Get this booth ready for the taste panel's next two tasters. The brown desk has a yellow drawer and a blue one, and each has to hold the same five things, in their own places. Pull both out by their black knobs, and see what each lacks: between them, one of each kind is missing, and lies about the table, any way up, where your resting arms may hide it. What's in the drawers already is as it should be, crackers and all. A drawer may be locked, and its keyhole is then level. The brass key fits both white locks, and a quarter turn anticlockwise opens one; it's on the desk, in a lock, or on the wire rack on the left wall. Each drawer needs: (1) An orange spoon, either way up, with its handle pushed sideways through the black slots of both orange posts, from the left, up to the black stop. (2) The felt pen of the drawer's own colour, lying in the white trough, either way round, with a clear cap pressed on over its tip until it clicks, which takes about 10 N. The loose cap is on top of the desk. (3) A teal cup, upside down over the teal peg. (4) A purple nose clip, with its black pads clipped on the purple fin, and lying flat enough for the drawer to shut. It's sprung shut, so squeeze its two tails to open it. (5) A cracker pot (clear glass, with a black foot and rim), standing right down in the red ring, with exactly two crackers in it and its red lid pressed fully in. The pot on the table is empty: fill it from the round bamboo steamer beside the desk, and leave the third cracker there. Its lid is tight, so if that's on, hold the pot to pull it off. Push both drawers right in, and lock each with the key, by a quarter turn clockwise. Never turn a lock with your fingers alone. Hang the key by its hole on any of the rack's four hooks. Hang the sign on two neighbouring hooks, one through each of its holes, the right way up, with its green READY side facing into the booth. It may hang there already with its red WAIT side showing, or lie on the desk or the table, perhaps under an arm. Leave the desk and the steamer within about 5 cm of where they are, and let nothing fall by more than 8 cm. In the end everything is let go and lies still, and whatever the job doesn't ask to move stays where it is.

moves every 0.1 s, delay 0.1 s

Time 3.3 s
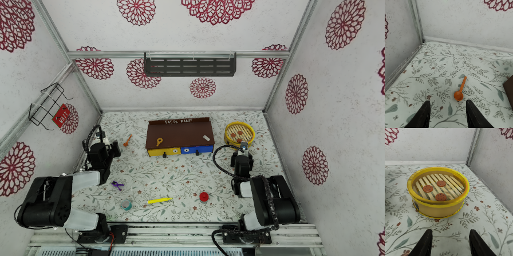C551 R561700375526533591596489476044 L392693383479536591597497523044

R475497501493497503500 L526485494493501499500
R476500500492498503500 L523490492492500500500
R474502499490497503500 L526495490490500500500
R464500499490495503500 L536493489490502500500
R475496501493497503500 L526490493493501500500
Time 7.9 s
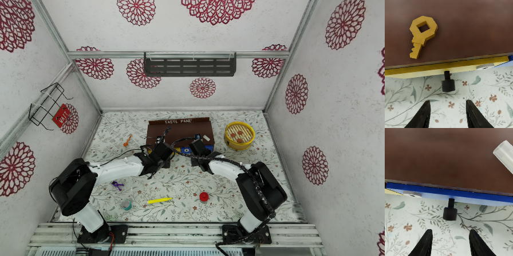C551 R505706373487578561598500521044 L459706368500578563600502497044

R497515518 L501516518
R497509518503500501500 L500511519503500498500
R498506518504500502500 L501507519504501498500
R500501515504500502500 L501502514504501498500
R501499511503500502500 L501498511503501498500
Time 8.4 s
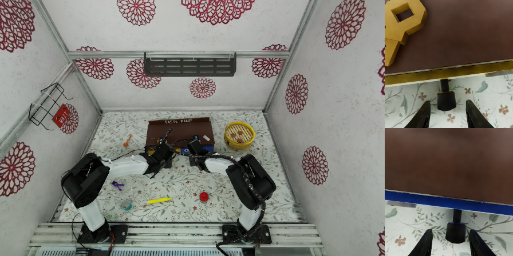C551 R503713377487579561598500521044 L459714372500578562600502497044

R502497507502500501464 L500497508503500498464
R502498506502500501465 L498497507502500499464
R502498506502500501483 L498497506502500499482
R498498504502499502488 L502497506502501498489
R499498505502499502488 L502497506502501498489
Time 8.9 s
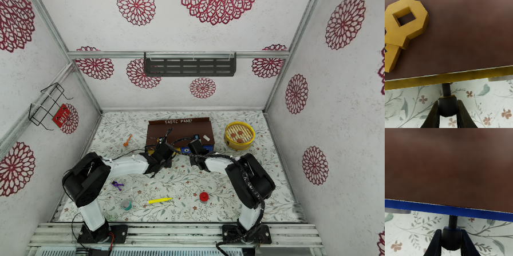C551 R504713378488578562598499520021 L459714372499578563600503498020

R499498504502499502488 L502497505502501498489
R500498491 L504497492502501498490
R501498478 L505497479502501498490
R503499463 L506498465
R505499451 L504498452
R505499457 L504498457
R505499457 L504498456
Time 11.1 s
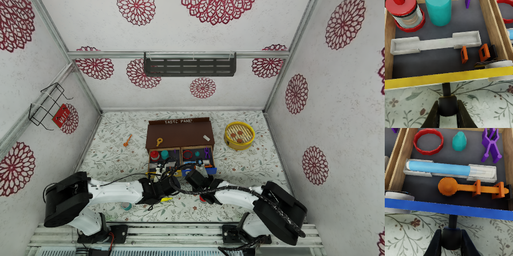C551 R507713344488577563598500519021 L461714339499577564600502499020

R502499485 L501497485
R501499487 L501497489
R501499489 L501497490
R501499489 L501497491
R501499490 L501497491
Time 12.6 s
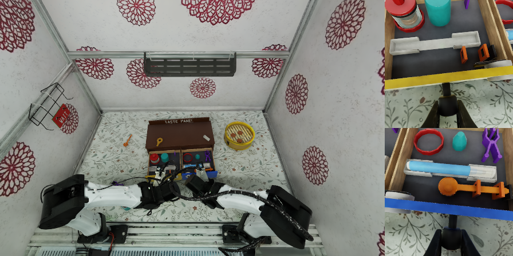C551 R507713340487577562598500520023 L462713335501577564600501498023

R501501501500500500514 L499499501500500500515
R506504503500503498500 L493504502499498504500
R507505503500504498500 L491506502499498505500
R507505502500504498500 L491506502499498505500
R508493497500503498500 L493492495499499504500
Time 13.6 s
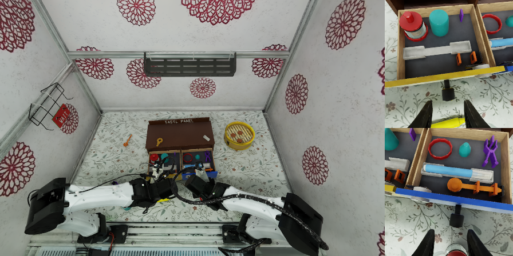C551 R506703336482576562597503524038 L460701335503577563600498496040

R511496498500504496500 L468487527492504505500
R507496500500503497500 L480493517493506503500
R504494501501503498500 L485490518494507501500
R503493502502502499500 L485488522494508500500
R501493502 L480485529494507499500
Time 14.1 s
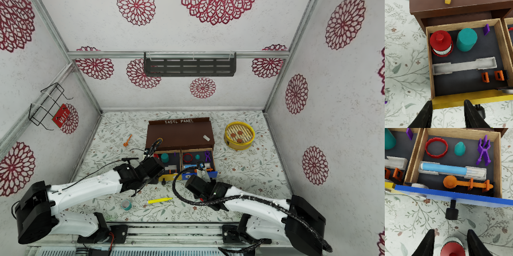C551 R508702335486578561598501522038 L448698344499583556600503497040

R500495502 L486487522496506499500
R499496501 L487490521496508499500
R499497501 L485493524495508499500
R499498500 L479493531494507499500
L486495524495506499500
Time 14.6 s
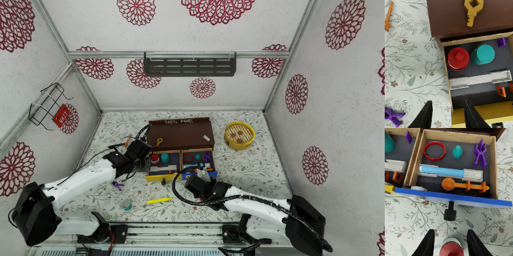C551 R508701335487577563598500521038 L438694355500586550600503495040

L488498523495507499493
L485499525494507499493
L480498532494506499500
L485497525496505499500
L487498524496507499500
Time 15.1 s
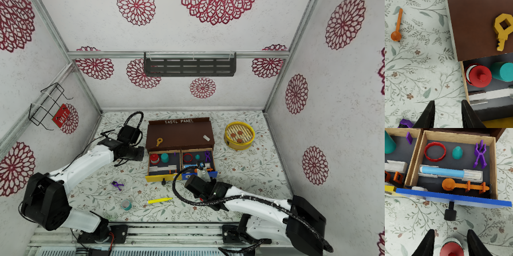C551 R508701335487577563598500521038 L428694367500590543600503492033

L484499525495507499500
L479500533494506499500
L482500525496504499500
L484502523496505499500
L483504524495506499500
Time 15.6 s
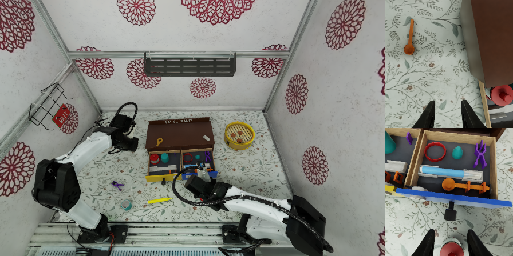C551 R508701335487577563598500521038 L420694377500593538599504490033

L479506532494506499500
L482505524496504499500
L483510521495504499500
L483512521495504498500
L480516530495504498500
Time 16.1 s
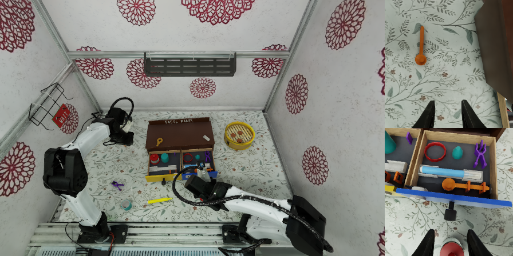C551 R508701335487577563598500521039 L411697387501595531599504485033

L483513521496503498500
L484516519496503499500
L486517518496504499500
L486518523496503498500
L485520519496503498500
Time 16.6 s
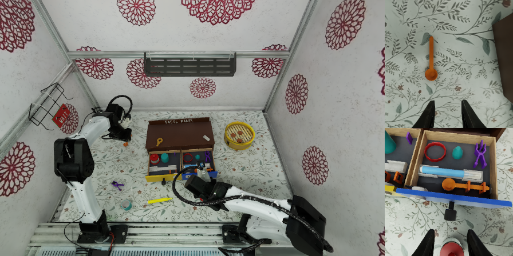C551 R508701335486577563598500521039 L404703396501597525598504482033

L490513511497502498500
L493509508498502498500
L496507509498502498500
L495508511
L494510509
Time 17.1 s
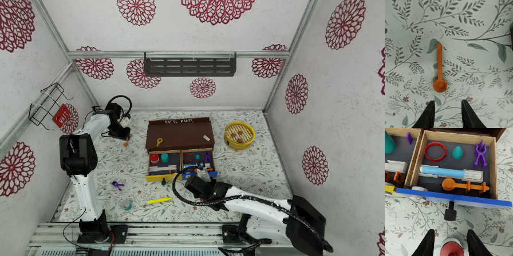C551 R508701335486577563598500521039 L399708401501598522598504479033

L494510506498500498500
L495509506
L495508507498500498500
L495508507
L496507506
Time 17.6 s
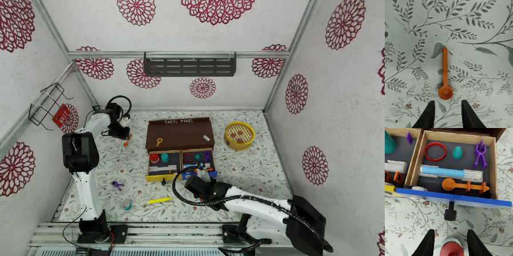C551 R508701335486577563598500521039 L397711404501598520598504479033

L498505503
L500504501
L500503501
L500503502
L500503502
L500503502
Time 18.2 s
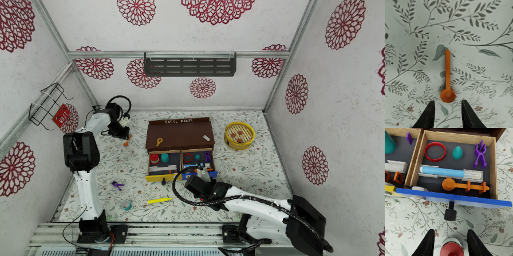C551 R508701335486577563598500521039 L396712405501598519598503479033

hold
hold
hold
hold
hold
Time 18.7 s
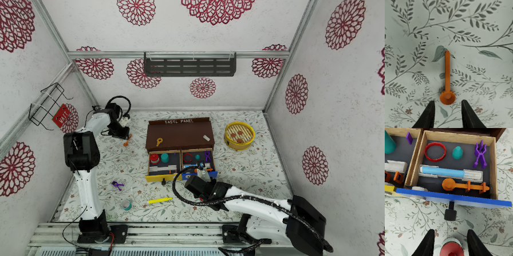C551 R508701335486577563598500521039 L396713405503598519598501479033

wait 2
L500508501
L501515502
L501520503
L501518502
L501518500
L501516500
L501516500
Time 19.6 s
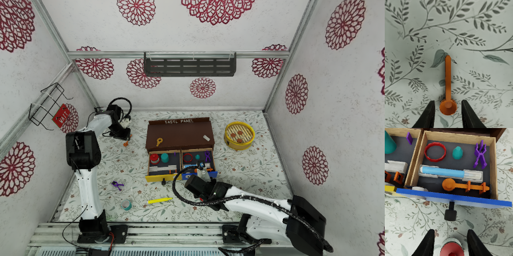C551 R508701335486577563598500521039 L396717406503598519598501479033

L501514499
L501514498
L501514498
L502516499
L502515498
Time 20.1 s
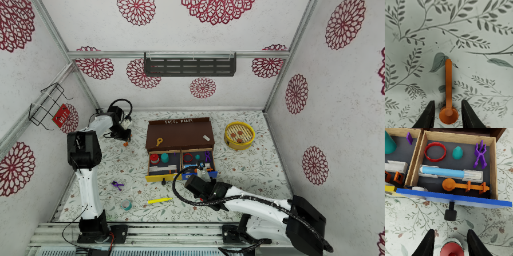C551 R508701335486577563598500521039 L396720407503598520598501479033

L502512497
L501508497
L501506497
L502506497
L502506497
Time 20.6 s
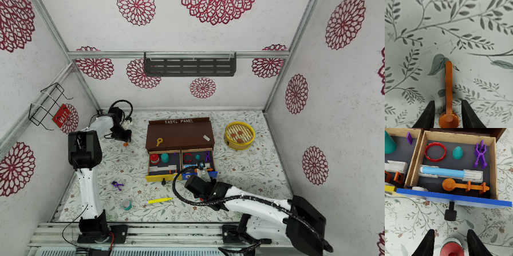C551 R508701335486577563598500521039 L396722407503598520598501479033

L501505497
L500503498
hold
hold
hold
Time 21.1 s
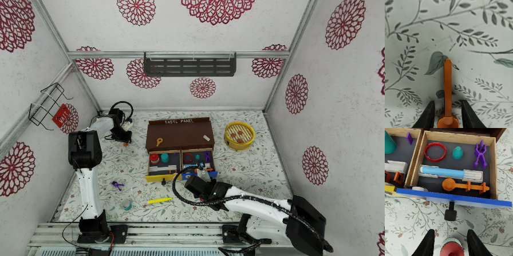C551 R508701335486577563598500521039 L397723406503598519598501479033

hold
L500499500500500500467
L500499500500500500467
L500499500500500500488
L500499500500500500493
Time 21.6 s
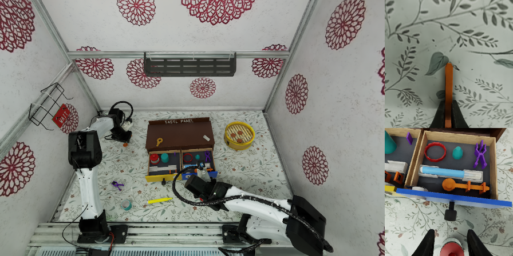C551 R508701335486577563598500521039 L397723406503598519598501479008

L500499500500500500493
L500499500500500500493
L501484499
L501468498
L510449490500506500493
L518432484502512499493
L528423475504519499493
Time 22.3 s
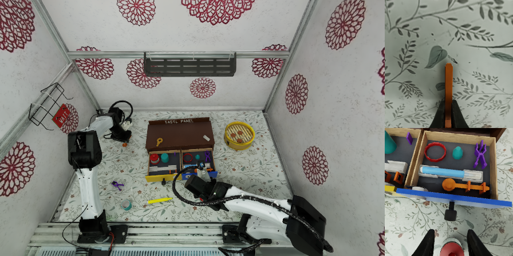C551 R508701335486577563598500521039 L397720404503599516598500478008

L525436481505517499493
L530442476504519498493
L530461470501520498493
L533469464499522498493
L531472468500521498493
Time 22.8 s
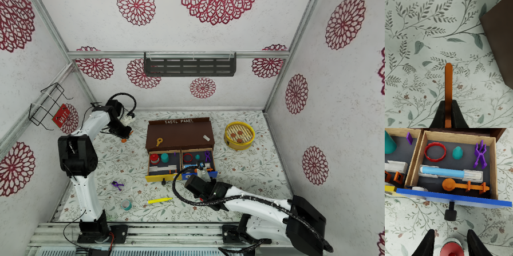C551 R508701335486577563598500521039 L406701396507598518591501459008

L533473470502522498493
L533477469503523497493
L528481472503520497493
L530482472504521497493
L532484472504522497493
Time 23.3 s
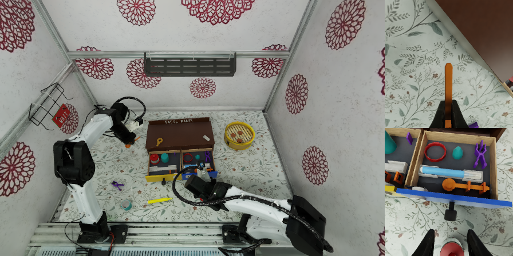C551 R508701335486577563598500521039 L416696385512598514578499437008

L529485476504519497493
L532486476505521496493
L532488475505522496493
L528489477504519497493
L531490476505520496493
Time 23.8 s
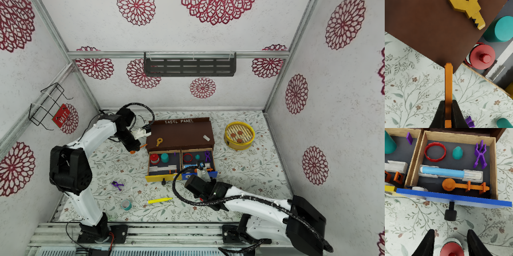C551 R508701335486577563598500521039 L425696375515598511563499422008

L532493475505521496493
L528494476504519496493
L530497477504520496493
L531501477505520495493
L526501480504517495493
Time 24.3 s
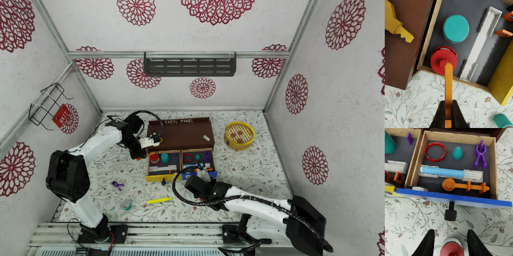C551 R508701335486577563598500521039 L435697365518598507543499410008

L526503481504516495493
L524502486505515495493
L523504485504514495493
L520500489504512495493
L517498492504510495493
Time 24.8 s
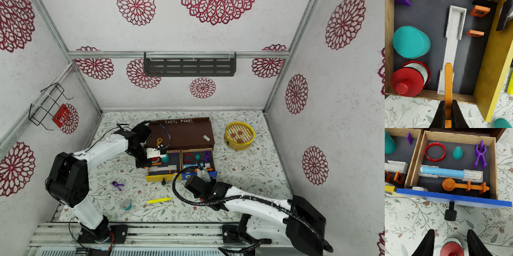C551 R508701335486577563598500521039 L444704356520598503524498403008

L515497494504508495493
L514497493504508495493
L513496493503507495493
L513495494503507495493
L513495495503506495493
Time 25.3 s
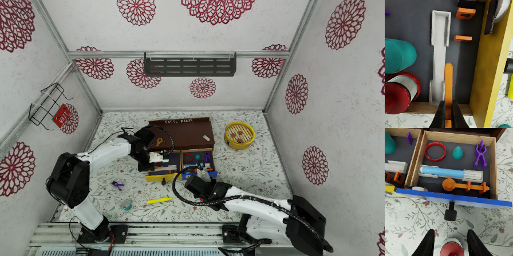C551 R508701335486577563598500521039 L447707354521598503517499401008

L512495494503506496493
L512495494502506496493
L510493495502505496493
L508492497502504496493
L506492497502503496493
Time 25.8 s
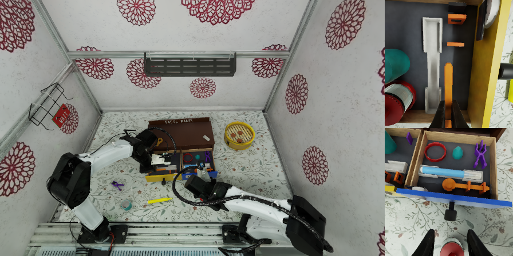C551 R508701335486577563598500521039 L449709352522597503512500401008

L506492497502503496493
L506491497502503496493
L506490498502503496493
L506491498502502497493
L504495499
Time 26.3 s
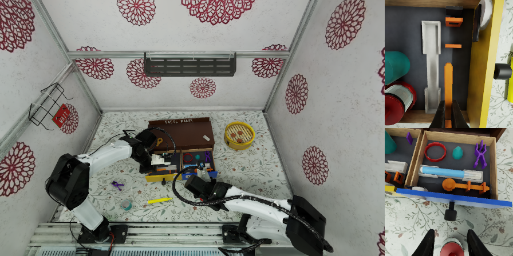C551 R508701335486577563598500521039 L449708352524597503511501401008

L502499499
hold
hold
hold
L488493502
L476486504
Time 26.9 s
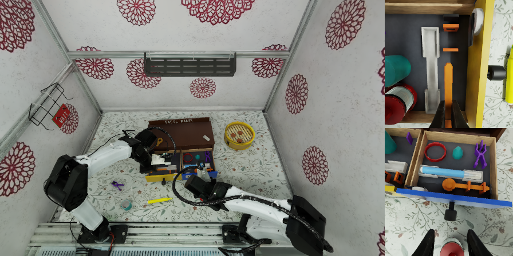C551 R508701335486577563598500521039 L451706352525597504510501400008

L465481505499500502493
L457478507
L459479506
L458484505500502503493
L456489504499503503493
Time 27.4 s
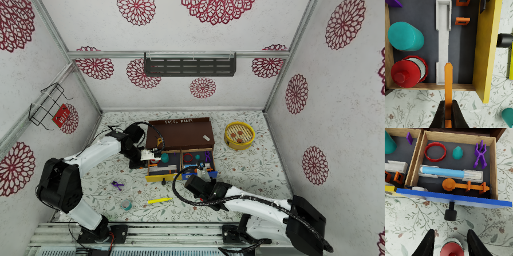C551 R508701335486577563598500521039 L437701355524597505512502401008

L457492505499503503493
L456497506499503503493
L456501506500503503493
L457505505499503503493
L460515505499503503493
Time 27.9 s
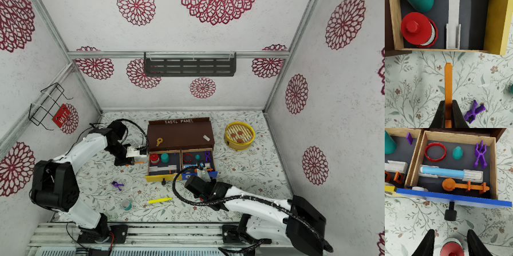C551 R508701335486577563598500521039 L420699358523597506512503401008

L463526504498503504493
L467534503497503504493
L469541502496502504493
L472539503497502504493
L475536503498501504493
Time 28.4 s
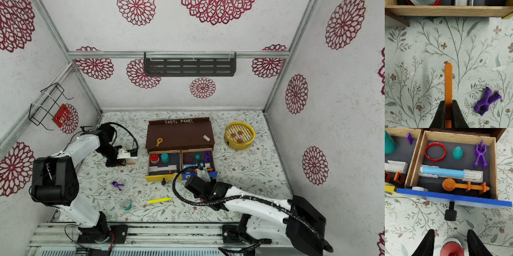C551 R508701335486577563598500521039 L408707359522597506510503401008

L480529503498501504493
L485526502498501503493
L488524500498500503493
L490524498497500503493
L491522497496499503493
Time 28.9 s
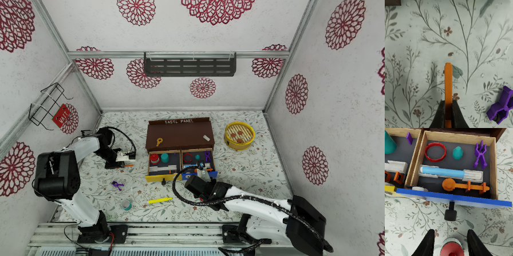C551 R508701335486577563598500521039 L404715361521598507509505401008

L491518497496499503493
L491518496496499503493
L492518495496499503493
L492520494495499503493
L492519494495499502493
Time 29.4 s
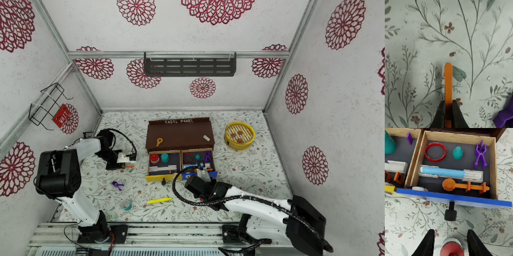C551 R508701335486577563598500521039 L404719362521598508508506401008

L492516494495499502493
L493513494495499502493
L493511494495498502493
L494511493495498502493
L494511493495498502493
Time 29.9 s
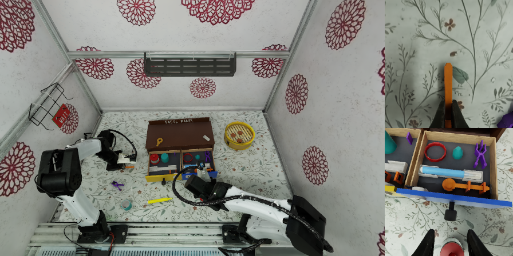C551 R508701335486577563598500521039 L403721362521598508508506400008

L494511492495498502493
L494509493495499502493
L495505495497499502493
L497502498
hold
